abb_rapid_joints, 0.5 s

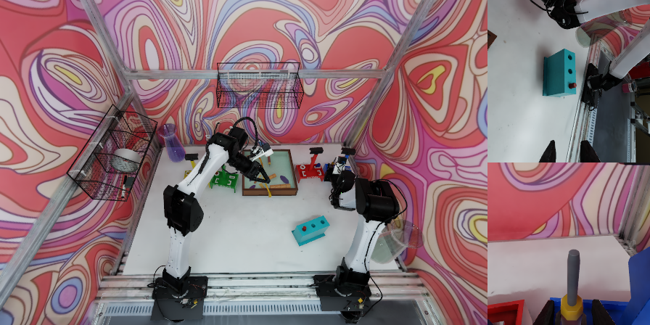R joints -10 122 49 63 -4 -1, 519 -395 81, 98 -13 -17, -13 -99 1, 30. L joints -29 119 123 -81 55 19, 311 -23 260, -28 -79 -55, -68 -25 69, 17. Camera -122 58 885, 64 0 -77, -1 -100 -1
T_ROB_R: MoveAbsJ [-10.3,122.1,48.9,63.3,-3.7,-1.4], vmax, fine, tool0;
T_ROB_R: g_MoveTo 30.2;
T_ROB_L: MoveAbsJ [-29.2,119.3,123.4,-81.3,54.9,19.2], vmax, fine, tool0;
T_ROB_L: g_MoveTo 17.4;

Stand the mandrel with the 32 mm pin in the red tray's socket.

T_ROB_R: MoveAbsJ [-10.5,117.7,44.8,65.1,-4.4,-1.2], vmax, fine, tool0;
T_ROB_R: g_MoveTo 30.6;
T_ROB_L: g_MoveTo 18.1;
